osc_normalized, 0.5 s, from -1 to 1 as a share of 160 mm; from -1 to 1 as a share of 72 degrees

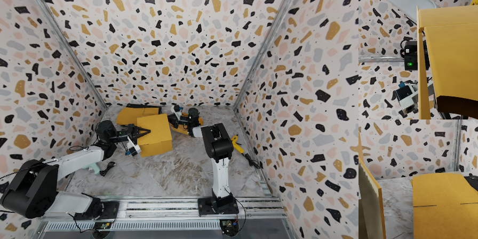R 459 -32 184, 22 98 -1, 98 -22 -4, 0. L 306 49 253, 19 -98 -1, -1 1 -100, 2. Camera -62 -91 791, 64 -3 -77, -3 -100 2

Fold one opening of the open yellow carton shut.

[-0.386, 0.069, -0.018, -0.010, 0.012, -0.004, 1.00, 0.001, -0.007, 0.008, -0.001, -0.005, 0.002, 1.00]
